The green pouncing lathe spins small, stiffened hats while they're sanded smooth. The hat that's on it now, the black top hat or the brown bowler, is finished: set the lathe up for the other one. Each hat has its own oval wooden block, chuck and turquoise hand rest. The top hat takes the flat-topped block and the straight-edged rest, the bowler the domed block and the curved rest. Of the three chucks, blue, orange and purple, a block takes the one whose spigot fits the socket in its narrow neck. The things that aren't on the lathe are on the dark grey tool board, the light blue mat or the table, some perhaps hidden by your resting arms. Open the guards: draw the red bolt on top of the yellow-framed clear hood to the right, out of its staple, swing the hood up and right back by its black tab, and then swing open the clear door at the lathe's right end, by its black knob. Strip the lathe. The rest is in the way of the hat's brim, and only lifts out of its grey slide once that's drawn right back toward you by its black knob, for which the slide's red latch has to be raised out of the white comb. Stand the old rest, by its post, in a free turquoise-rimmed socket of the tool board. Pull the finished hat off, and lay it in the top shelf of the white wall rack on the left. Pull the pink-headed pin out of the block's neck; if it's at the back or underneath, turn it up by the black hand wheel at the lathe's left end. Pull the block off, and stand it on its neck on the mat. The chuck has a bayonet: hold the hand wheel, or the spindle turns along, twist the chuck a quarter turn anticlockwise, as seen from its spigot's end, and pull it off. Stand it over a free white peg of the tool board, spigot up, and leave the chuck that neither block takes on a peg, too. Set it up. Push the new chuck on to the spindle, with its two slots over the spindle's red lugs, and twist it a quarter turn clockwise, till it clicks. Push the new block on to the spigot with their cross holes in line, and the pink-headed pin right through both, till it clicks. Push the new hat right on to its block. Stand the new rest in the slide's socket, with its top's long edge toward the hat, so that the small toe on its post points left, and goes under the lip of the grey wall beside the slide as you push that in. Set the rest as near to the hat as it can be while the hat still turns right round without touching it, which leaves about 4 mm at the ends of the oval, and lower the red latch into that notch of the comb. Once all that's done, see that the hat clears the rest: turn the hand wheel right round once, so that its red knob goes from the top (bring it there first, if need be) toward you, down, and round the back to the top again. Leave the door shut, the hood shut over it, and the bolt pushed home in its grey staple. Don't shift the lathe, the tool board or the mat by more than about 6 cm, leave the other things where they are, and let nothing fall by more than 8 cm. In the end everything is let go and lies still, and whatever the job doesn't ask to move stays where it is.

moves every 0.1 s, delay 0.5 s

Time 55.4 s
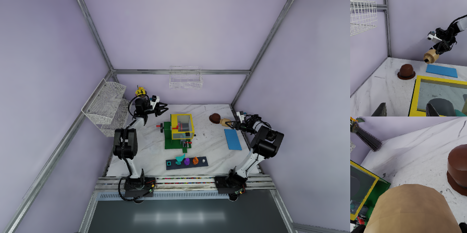C551 R609686386423536553562560549082 L489648392597499524524498403037

R505512484490483474490
R506512484490482473490
R509513484489483473490
R510513483489483473490
